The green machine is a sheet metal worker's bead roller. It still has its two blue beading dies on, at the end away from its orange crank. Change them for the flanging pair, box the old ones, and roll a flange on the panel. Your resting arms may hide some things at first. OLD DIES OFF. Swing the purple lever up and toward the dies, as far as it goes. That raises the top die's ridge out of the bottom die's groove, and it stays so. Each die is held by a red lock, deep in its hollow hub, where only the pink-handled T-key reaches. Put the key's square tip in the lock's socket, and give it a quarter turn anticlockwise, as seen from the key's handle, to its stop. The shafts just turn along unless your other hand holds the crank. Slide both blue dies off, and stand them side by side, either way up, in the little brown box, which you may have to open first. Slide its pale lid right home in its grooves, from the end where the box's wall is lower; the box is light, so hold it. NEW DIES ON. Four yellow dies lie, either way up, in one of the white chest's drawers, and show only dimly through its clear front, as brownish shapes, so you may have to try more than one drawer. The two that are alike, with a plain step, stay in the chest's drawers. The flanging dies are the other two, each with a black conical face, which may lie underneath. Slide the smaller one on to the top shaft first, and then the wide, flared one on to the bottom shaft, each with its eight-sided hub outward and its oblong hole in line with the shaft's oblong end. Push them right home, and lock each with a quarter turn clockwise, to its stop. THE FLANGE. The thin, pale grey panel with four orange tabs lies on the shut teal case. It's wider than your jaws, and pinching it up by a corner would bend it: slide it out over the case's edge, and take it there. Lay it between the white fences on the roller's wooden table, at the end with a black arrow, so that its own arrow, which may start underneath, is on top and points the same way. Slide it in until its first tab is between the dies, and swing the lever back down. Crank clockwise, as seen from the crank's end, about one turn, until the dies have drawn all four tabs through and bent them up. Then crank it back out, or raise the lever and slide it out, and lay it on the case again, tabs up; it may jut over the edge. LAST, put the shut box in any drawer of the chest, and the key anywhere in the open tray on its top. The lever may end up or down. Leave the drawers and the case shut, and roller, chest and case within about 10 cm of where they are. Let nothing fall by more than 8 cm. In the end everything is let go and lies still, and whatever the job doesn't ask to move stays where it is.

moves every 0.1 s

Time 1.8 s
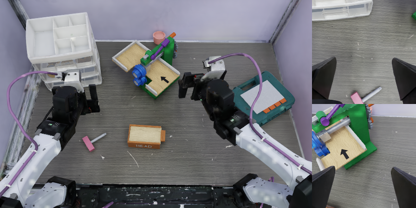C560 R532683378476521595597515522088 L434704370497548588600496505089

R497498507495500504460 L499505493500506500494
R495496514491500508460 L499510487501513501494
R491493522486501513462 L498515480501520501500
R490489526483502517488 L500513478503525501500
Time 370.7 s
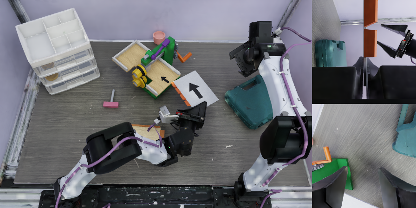C560 R577691400517579559555542428049 L543705366526498596503400497003

R514488471492501495500 L535510493499532500498
R506494477494500497500 L533511493499533499498
R503495481495499498500 L534510490499533499498
R502494484497500499500 L535509488499534498498
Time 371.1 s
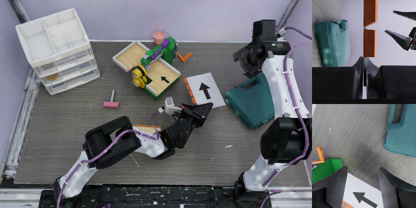C560 R579690396519581555556537426049 L550710368550502586505400499003

R502493485 L536504487499534497498
R502492488 L537498486499534495498
R502494492 L537494486500534495498
R501497496 L535493486500534494498
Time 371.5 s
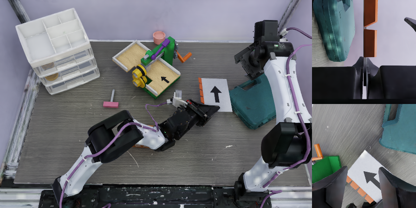C560 R580688393520582554556536426049 L559715367572506569507400502003

L534494485500534495498
R501502502 L532495485500534495498
R501501503 L531495484500533495498
R500501503 L530494484501533495498
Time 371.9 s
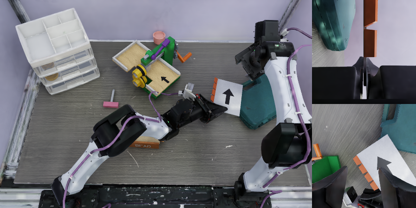C560 R580688392520582554556536425049 L567717367588508547507400504003

R500502503 L529494483501533495498
R499503502 L528495483501534495498
R499503502 L526496484500534496498
R499503502 L525500485501532496498
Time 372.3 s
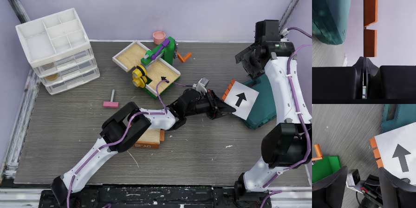C560 R580688393520582554556536425049 L576719367598507521506400504003

R499503502 L524504486501530496498
R499503502 L520509489502523495498
R499503502 L514512490502516496498
R500503502 L509511493502511496498
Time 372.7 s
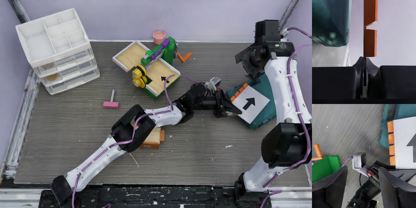C560 R580688393520582554556536425049 L583724366600506502505400504003

R500502502 L505503495503507496498
L505496497504505494498
L504492497505504493498
L505491498505503492498
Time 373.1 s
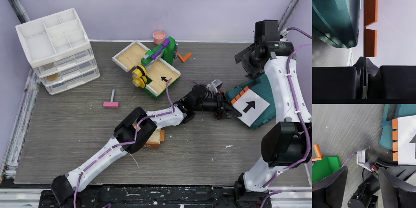C560 R580688393520582554556535425049 L584728366600506499506400505003

L504494498505503492498
L504496498505503493498
L504495498505503493498
L503493497505503493498
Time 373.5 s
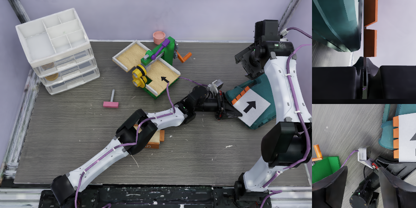C560 R580688393520582554556536425049 L585730367600504499504400503003

L502492496504503494498
L501491495504503495498
L500491495504503495498
L500491495504503495498
L500491495504503495498
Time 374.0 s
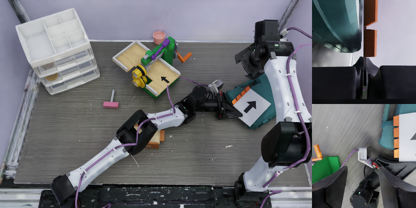C560 R580688393520582554556536425049 L586730367600503499503400503003

L500491496503502495498
L500491497503502495498
L501491498503501496498
L501491499502501497498
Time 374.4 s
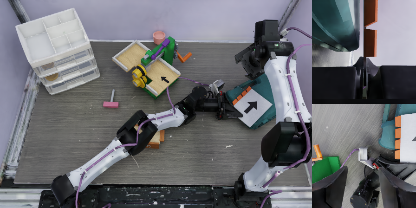C560 R580688393520582554556536425049 L586729366600500496500400501003

L501494500
L501498500
L500500500
L500502500
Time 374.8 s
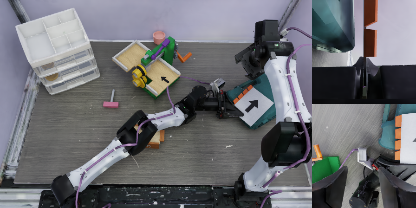C560 R580688393520582554556536425049 L586727366600498496498400499003

L500503500
L500503500
L500503500
L500503500
L500503500
L500503500
L500503500
L500506500
L500508500
L500511500
L500513500
L500513500499499501498
L501510501
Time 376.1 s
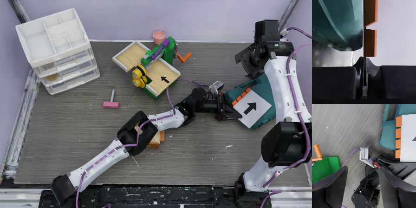C560 R580688393520582554556536425049 L585731366600500496500400501003

L501503501
L501502501
L501502501
L501502501
L501502501
L501502500
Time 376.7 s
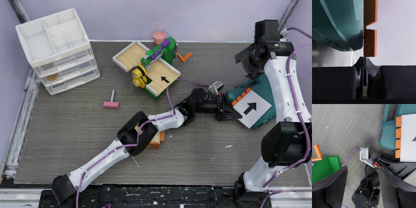C560 R580688393520582554556536425049 L585731366600499496499400500003

L501502500500500501514
L501502500500500501507
L501502500500500501505
L500504500
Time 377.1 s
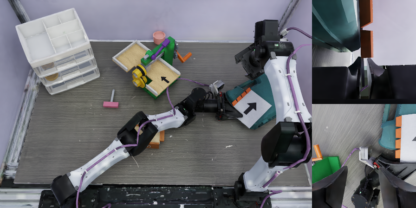C560 R580688393520582554556536425049 L586731366600498496498400500008

L500506500
L500503500
L500503500
L500503500499500502522
